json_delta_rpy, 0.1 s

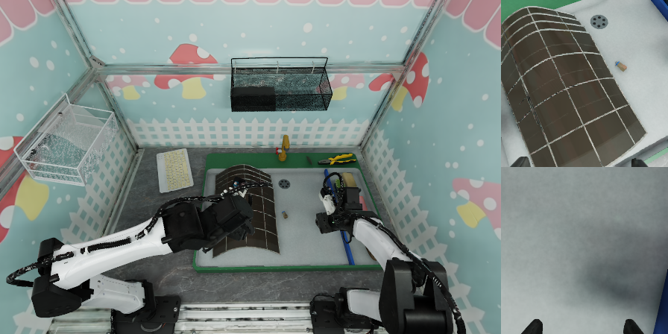R 291 -284 76, 45 13 -88, 27 -96 -1, 54. L 205 28 267, 64 -29 -71, -41 -91 0, 64. Camera -126 -7 878, 64 0 -77, 2 -100 2

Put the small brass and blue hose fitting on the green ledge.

{"right": {"position": {"x": -1.1, "y": 13.1, "z": 0.1}, "rotation": {"roll": 0.5, "pitch": -1.7, "yaw": 1.2}}}
